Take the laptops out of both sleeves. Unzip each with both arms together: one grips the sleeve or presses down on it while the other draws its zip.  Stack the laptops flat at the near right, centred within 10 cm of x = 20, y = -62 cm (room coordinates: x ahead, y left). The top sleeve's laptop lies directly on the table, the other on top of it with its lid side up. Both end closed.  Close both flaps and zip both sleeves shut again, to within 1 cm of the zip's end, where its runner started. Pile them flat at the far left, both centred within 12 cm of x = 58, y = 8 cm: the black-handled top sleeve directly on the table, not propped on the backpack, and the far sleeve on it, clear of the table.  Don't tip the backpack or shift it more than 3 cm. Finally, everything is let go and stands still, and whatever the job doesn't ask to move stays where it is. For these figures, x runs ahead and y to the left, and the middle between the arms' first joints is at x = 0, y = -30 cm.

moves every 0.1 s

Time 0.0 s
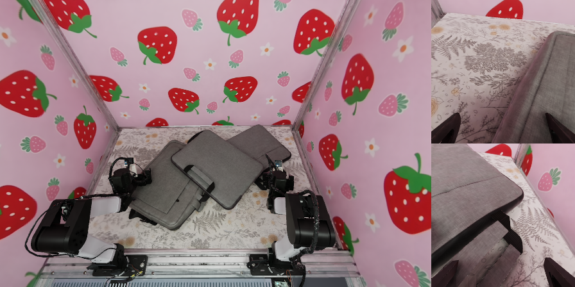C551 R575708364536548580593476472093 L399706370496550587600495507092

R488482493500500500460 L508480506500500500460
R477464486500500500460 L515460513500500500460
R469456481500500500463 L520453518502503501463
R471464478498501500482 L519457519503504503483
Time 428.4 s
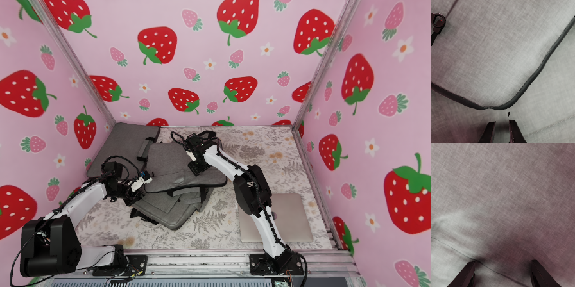C551 R475702368481596523578501563059 L411707336533591524569494428013

R503511499 L493499517503461504500
R503511499 L493498518504461504500
R503511499 L494498518505461504500
R503511499 L495498518505462504500
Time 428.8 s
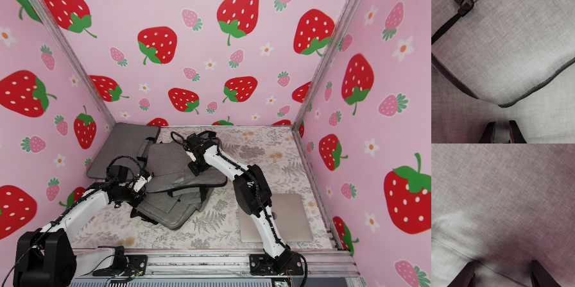C551 R475702368481596523578501563059 L412708334522593530587495451013

R503511499 L496498518506463504500
R503511499 L497498518506463504500
R503511499 L497499518506462504500
R503511499 L497499518506462503500
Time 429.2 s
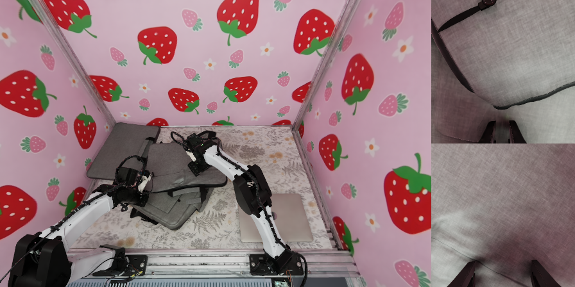C551 R475702368481596523578501563059 L415708334512594532596497472013

R503511499 L497499519507468503500
R503511499 L498498520507474503500
R503511499 L499498521507480503500
R503511499 L502498521507484502500
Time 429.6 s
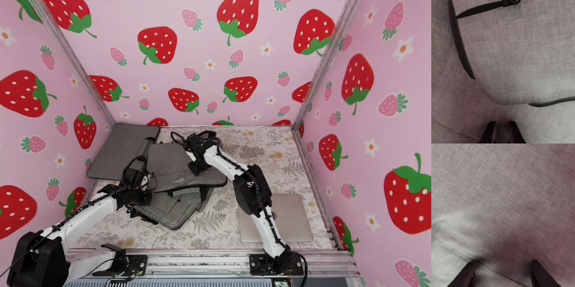C551 R475703368481596523578501563059 L416708333503594533600499495012

R503510499 L503497522508486502500
R503510499 L503497522508488502500
R503510499 L501497522508491502500
R503510499 L499497523508492502500
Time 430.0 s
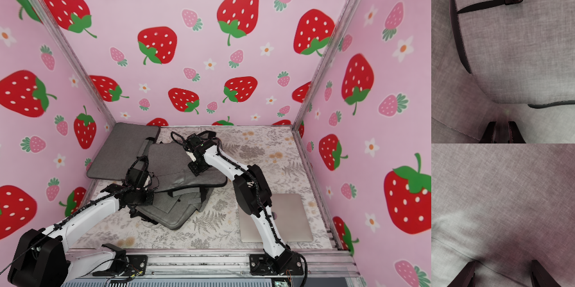C551 R475703368481596523578501563059 L417708333500594533600499501012

R503510499 L499497523508494502500
R503510499 L499497523508494502500
R503510499 L500497523508495502500
R503510499 L500497522508496501500
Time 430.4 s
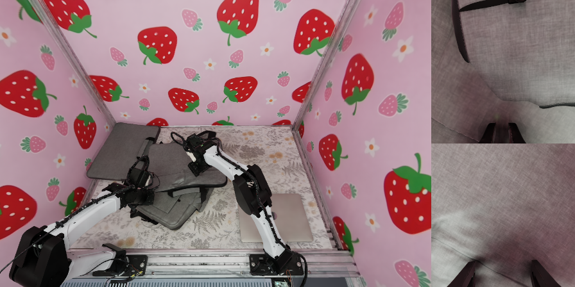C551 R475703368481596523578501563059 L417708333499595532600500503012

R503508499 L500495522509497501500
R503507499 L500494522510497501500
R503507499 L500494522510498501500
R503506499 L500493522510498501500
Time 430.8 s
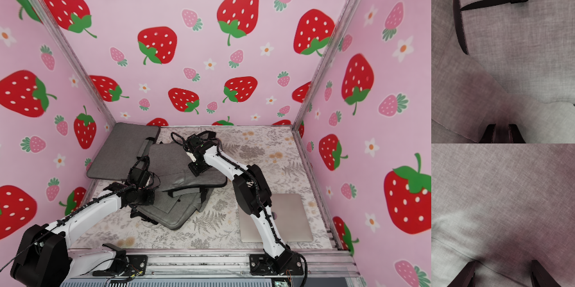C551 R474704368481596523578501563059 L417709333498595531600501504012

R503506498 L501493521510498500500
R503505498 L502493520509499499500
R503505497 L503493517508499499500
R503505497 L504493515507500498500
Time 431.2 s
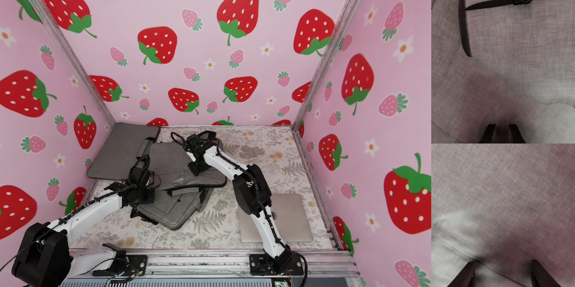C551 R474704369481595524579501562059 L416709335496594534600503506012

R504505496498499498500 L505493513507500498500
R504505495498499497500 L504494510505500498500
R504506495497499497500 L503494506504501498500
R505506494497499497500 L502496503
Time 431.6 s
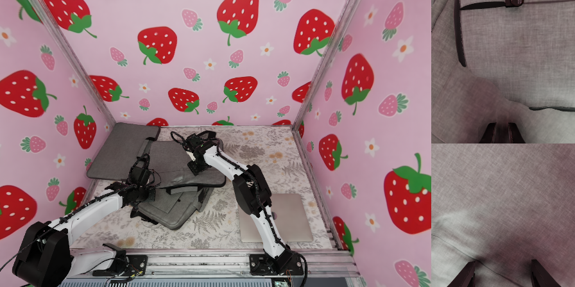C551 R474703370480595525579501562059 L417708338496592538600501506011

R506507494497499497500 L502496501
R506507493497499497500 L502497500
R506507493497499497500 L501497500
R506508493496499496500 L501497499
R506508493496499496500 L501497499
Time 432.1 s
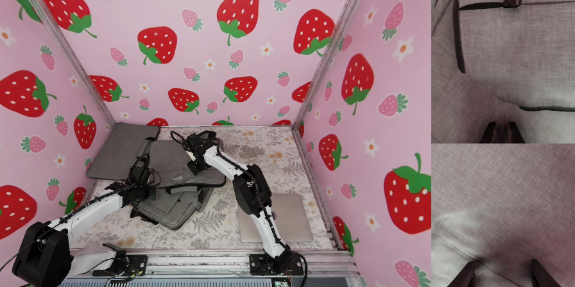C551 R473703370479594525579501561059 L417708338497592539600501506011

R506508493496499496500 L501498499
R506509493496499496500 L501498499
R506509493496499496500 L501499499
R506510493496499496500 L501499499
R506510493496499496500 L501499499
R506510493496499496500 L501499499
R506510493496499496500
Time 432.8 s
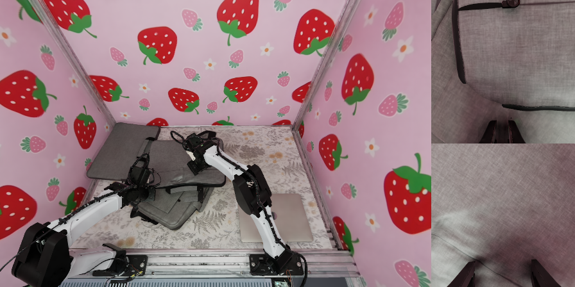C551 R473702370479594525579501561059 L417707338497592539600501506011

R506510493496499496500
R506510493496499496500
R506510493496499496500
R506511494496499496500 L499500501
R506511494496499496500 L499499503
R505511494496499496500 L512499504
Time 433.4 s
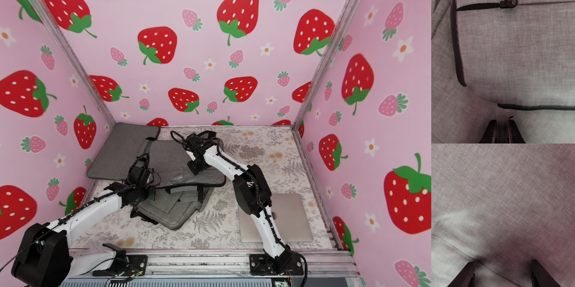C551 R473702370479594525579501561059 L417707338498592539600500505011

R505511494496499496500 L526499505
R505511494496499496500 L537499506
R505511495496499496500 L543499507
R505511495496499497500 L528499507500497500500
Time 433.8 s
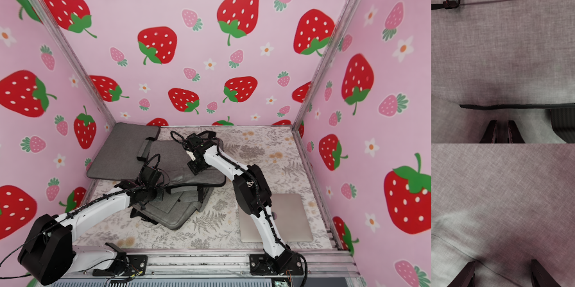C551 R473702370479595525579501562059 L428707339499592539600501501011

R505511495496499496500 L525499507500496500500
R505511494497499497500 L523499507500495500500
R504511494497499497500 L526499508500496501500
R505511494496499496500 L519499508501496501500
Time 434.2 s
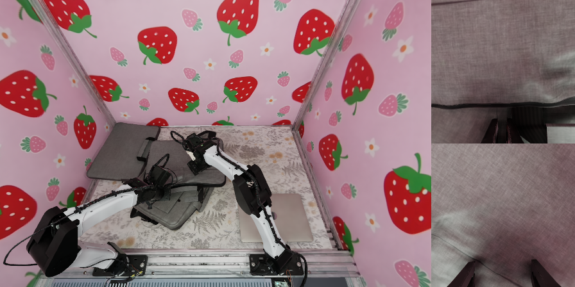C551 R473702370479595525579501562059 L435707339500592538600500501009

R506512493496499496500 L514501508501495501500
R506511493496499496500 L512502508501495502500
R506511494496499496500 L512502508501496503500
R506511494496499496500 L511503508501496503500
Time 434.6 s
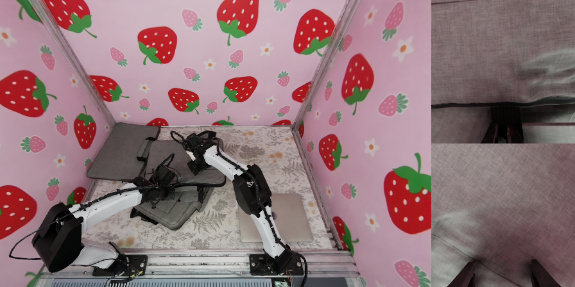C551 R473702370479595525579501562059 L439706339500592538600499502009

R505511494496499496500 L509503508501496503500
R505511494496499497500 L509503508501496503500
R505511494496499497500 L509503508501496503500
R505511494496499496500 L508504508502496503500
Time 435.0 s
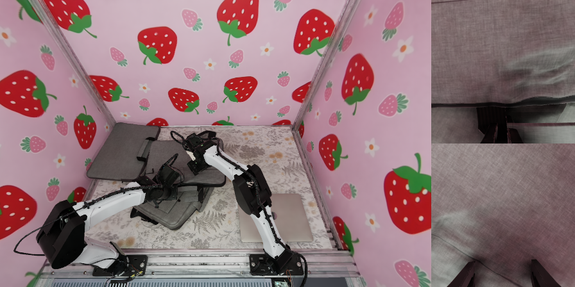C551 R473702370479595525579501562059 L442706339500593538600499502009

R505511493496499496500 L505504507502496503500
R505511494496499497500 L502504507502496503500
R505511494496499497500 L502504507501497503500
R505511494496499496500 L501504507501497503500
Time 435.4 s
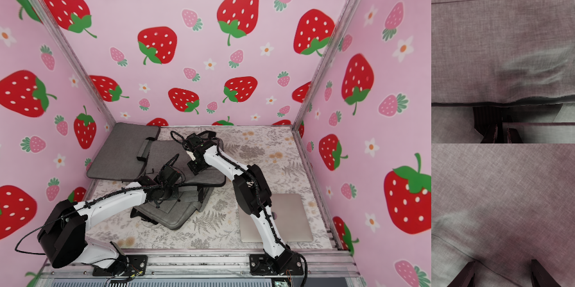C551 R473702370479595525579501562059 L443706339500592538600499503009

R504511493496499496500 L501505507501497503500
R505511494496499496500 L501505507501497503500
R505511494496499497500 L500504507501497503500
R505510494497499497500 L498503506502498502500
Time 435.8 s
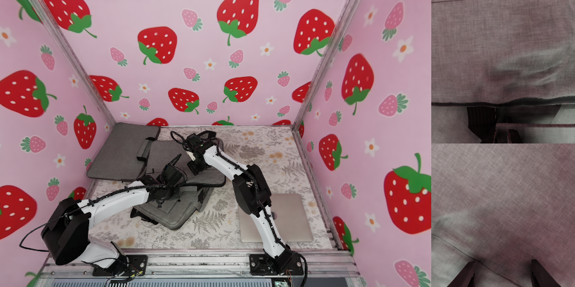C551 R473703370480595525579501561059 L444707340499593538600500503009

R505509494497499497500 L497502505502498502500
R505509493496499497500 L498502504
R506509493496499496500 L498502503
R506509492496499496500 L499502502
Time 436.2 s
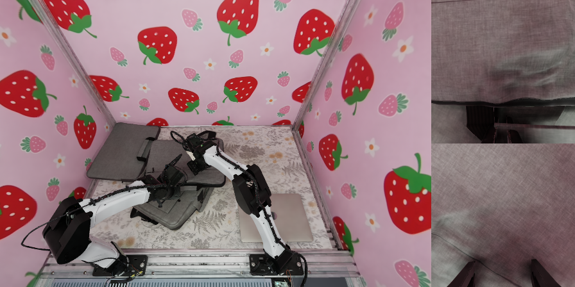C551 R473703371479594526579500561059 L444707340497592539600502504009

R506509492496499496500
R507508492496499496500
R507509492496499496500
R507509492495499496500
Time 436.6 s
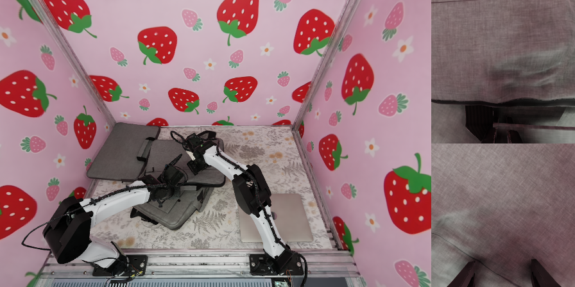C551 R473703371479594526579500561059 L444707341497592539600502505009

R507509491495499496500
R507509491495499496500
R507509491495498496500
R507509491495499496500 L500501499499500499490
R506509491495498496500
R506509490495498496500 L500501499499500500492
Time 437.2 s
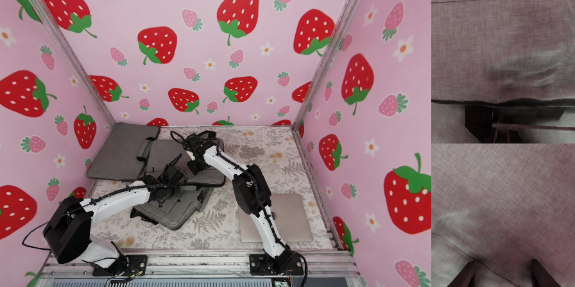C551 R473703371479594526579500561059 L444707341497592539600502505008

R507509491495498496500 L500501499499500500492
R507509491495498496500 L500501499499500500492
R506508491495498496500
R506508490495498496500
R506509490495498496500
R506508491495498496500
R507508491495498496500
R507508491495498496500
R506508490495498496500
R506508490495498496500
R506508490495498496500
R507508491495499496500
R507508491495498496500
R507508491495498496500
R506508490495498496500
R504493493497499497470 L500500499500500500523
R502479497498499498470 L500499499500500500523
R503470500499500498484 L499499499500500500517
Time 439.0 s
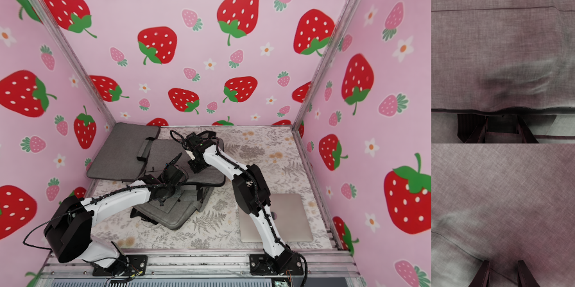C551 R473702371480595524579501561031 L445706343499590543600499505029

R503473500 L490487490496501502500
R503475499 L483475484493502503500
R501475500 L483470483493503503500
R498470488500497499500 L477473491489507503500
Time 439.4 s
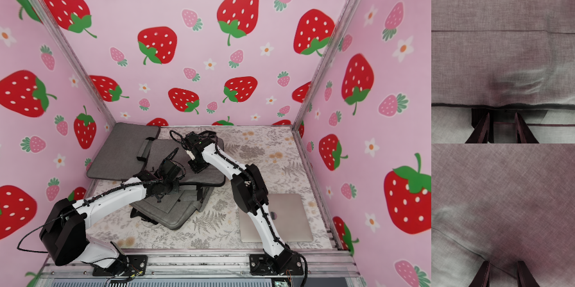C551 R474702369484596521579500561030 L444699345500591542600497506029

R495465475496494496500 L470485497483510505500
R493461469495493495500 L468495499480511506500
R489462464495491495500 L470504501479514506500
R492466461494491494500 L474509502478515505500
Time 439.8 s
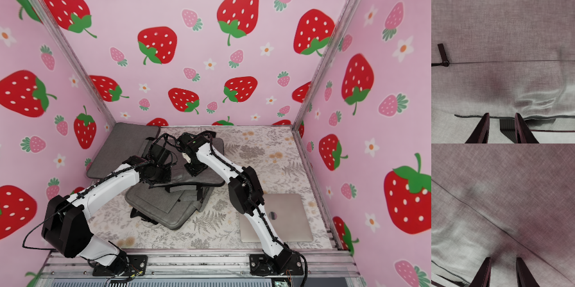C551 R472699360490599511575500566030 L435694353500594533600498503029

R494469460493491494500 L474507508479515504500
R494472468498499497500 L475505512481514503500
R493474476503506501500 L477505512482514503500
R492474482507512504500 L478505511482514502500
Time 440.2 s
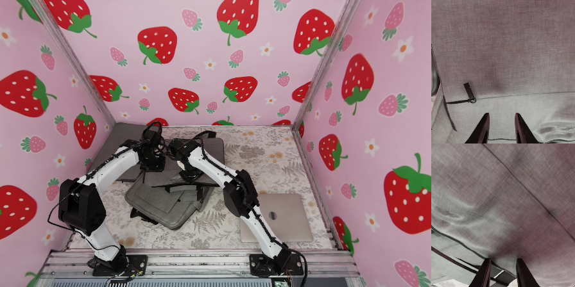C551 R470701350499600503574499568030 L426694366500597523600500496029

R488469488511516507500 L479506511483513502500
R482458495515517511500 L480506511483512501500
R478456496516518513500 L481506510483511501500
R475460496517520513500 L488505497485509501500
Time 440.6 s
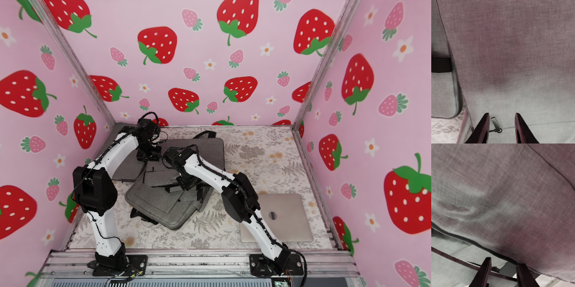C551 R467702345501600509583494556030 L419694379500598518600501491029

R472462496518523513500 L495506483486508501500
R468464497519525513500 L502505473487507500500
R466464499520527514500 L504503475489506500500
R466468502519527514500 L504502480491504500500
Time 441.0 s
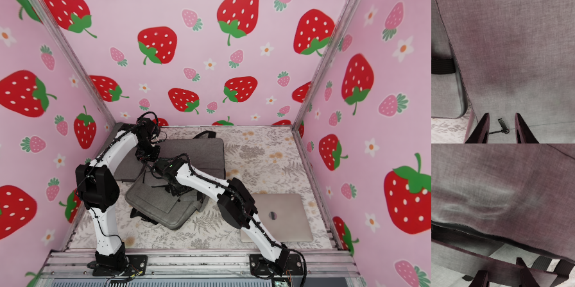C551 R459702340501598521593491537030 L417695378500599512599502487029

R468472505517525513500 L504502481492504500500
R471474508515522512500 L504502484493503500500
R474477510513518511500 L502502488494502500500
R479476509512515510500 L502501492496501500500
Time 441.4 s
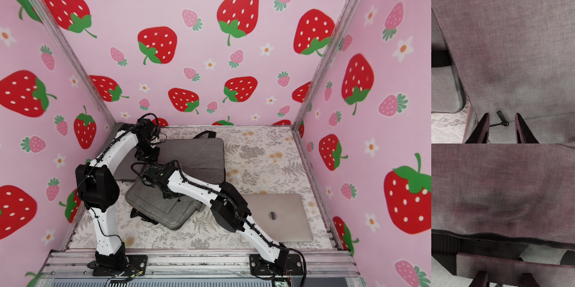C551 R453704339503595530598492518030 L417695374500600507599501485029

R481473509511512509500 L502501496
R482472508511510509500 L502501499
R483472508510508509500 L501502500
R485473506509507508500
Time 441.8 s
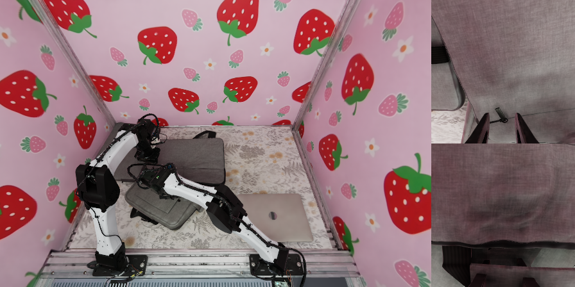C551 R449705340504594534599493508030 L418695373500600506599500485029

R484473506509507508500
R485472506508506508500
R488471505507504507500
R492469505507503506500
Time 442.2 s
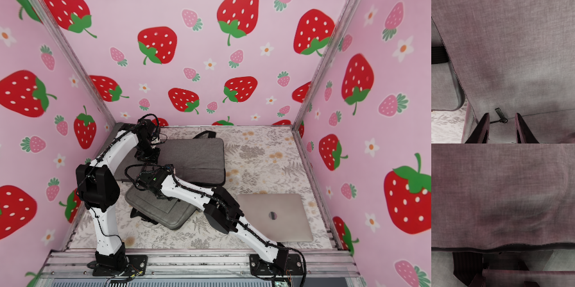C551 R447706340504593536600495503030 L418695373500600506599500485029

R493469506506502506500
R493469505506501506500
R493470505506500506500
R494473503505500505500
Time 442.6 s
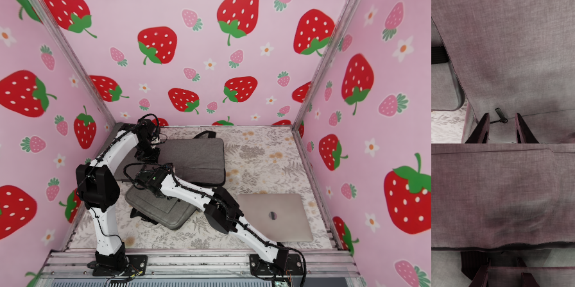C551 R446704341503592539600496502030 L418695373500600506599500485029

R496477502504500504500
R497479502503500504500
R499485501502500503500
R501489500
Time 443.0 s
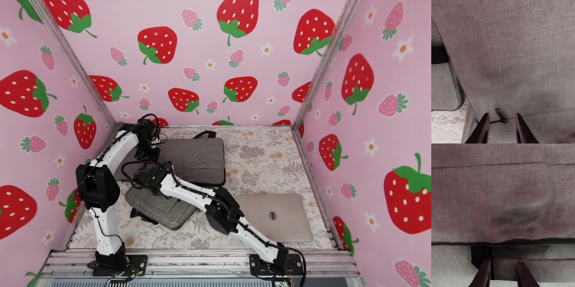C551 R445700342501591541600499502030 L418695373500600506599500485029

R500493500
R501498500
R501503500
R501505499
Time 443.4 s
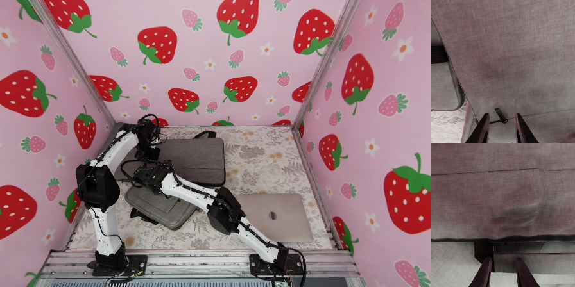C551 R445698342500591542600500502030 L417696373500600505599500485029

R501505500
R501505500
R501504500
R501504500
R501504500
R501504500
R500504500
R500503500
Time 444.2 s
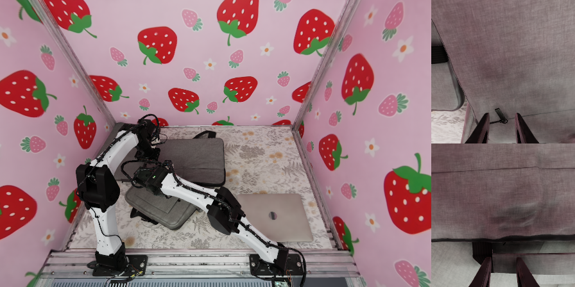C551 R445698341500591541600499502030 L417696373500600505599500485029

R500502500
R500502500
hold
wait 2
R496511503 L499499499
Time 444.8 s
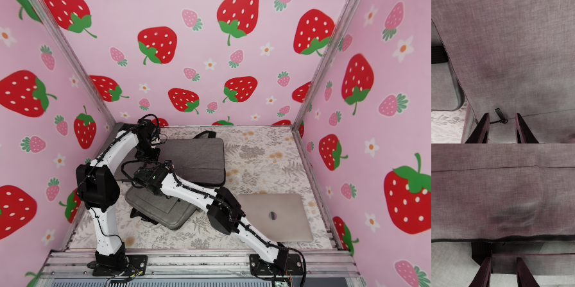C551 R445699341500591541600499502030 L417696373500600505599500485029

R494521505 L497499499
R495525505 L498507499
R496527504 L498514500
R497523503 L498512500
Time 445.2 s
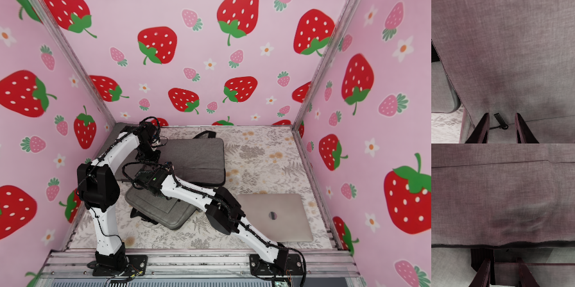C551 R444703342499591542600500502030 L417700372500600503599500485029

R497517503 L498509503
R498513502 L499507505503499499500
R499512502 L499504505503499499500
R500512501 L499503504503499499500
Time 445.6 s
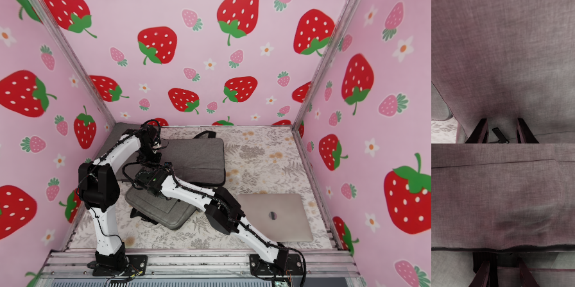C551 R444704342498591542600501502030 L417703372500600503599500485029

R500512501498500497500 L499503503
R501511501 L499504502
R500505501 L499507501
R500497500 L499509499
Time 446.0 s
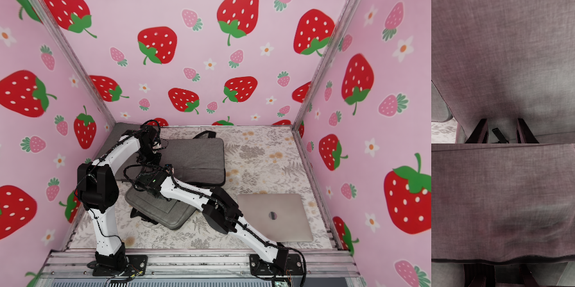C551 R444708343501591541600498502030 L417703372500600505599500485029

R499494500 L499511498
R500496500 L499511498
R500497500 L498511498
L498511498
